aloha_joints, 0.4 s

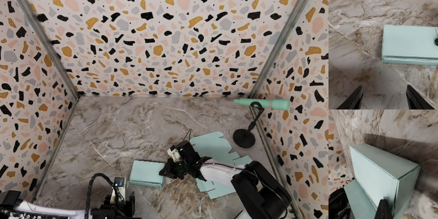R joints 37 95 41 1 -38 53, 225 -6 53, 1 77 -63, -3 -63 -77, 0. L joints -90 67 36 -56 -47 -88, 119 140 94, 74 -4 -67, -3 -100 2, 60. Camera -74 -29 859, 65 2 -76, 2 -100 -1
[-1.575, 1.166, 0.622, -0.984, -0.822, -1.542, 0.65, 0.654, 1.664, 0.724, 0.011, -0.660, 0.922, 0.00]

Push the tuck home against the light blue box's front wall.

[-1.540, 1.160, 0.582, -0.870, -0.824, -1.454, 0.37, 0.653, 1.675, 0.726, -0.030, -0.654, 0.916, 0.00]
